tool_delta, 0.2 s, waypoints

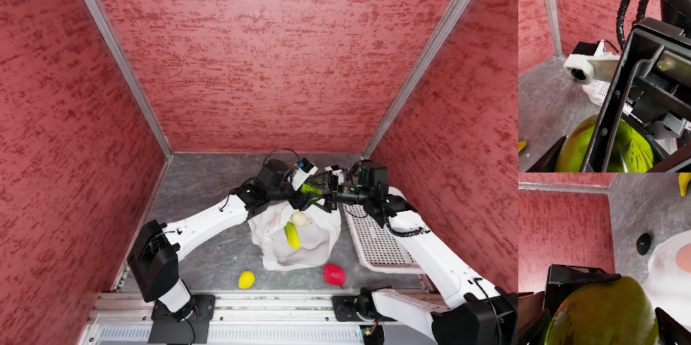R 170 519 348, -90 31 31, 30 95 -9, 90. L 179 518 352, 90 34 28, 36 -18 -92, 68. Camera 799, 1 77 63, 100 -1 0

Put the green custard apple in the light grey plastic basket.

R505502502499502500495 L500500500500500500497
